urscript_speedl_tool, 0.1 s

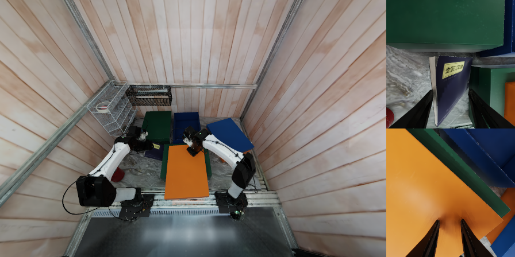R 5 706 378, -15 97 17, 72 -1 70, 40. L -324 725 427, 14 91 40, 98 -17 4, 61. Camera 874, 0 77 64, 100 0 0

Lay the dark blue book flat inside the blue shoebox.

speedl(in_tool([0.000, 0.000, 0.000, -0.02, 0.02, 0.00]), a=5) # right
rq_move(144) # right
speedl(in_tool([0.006, 0.022, -0.017, 0.08, -0.10, 0.00]), a=5) # left
rq_move(98) # left
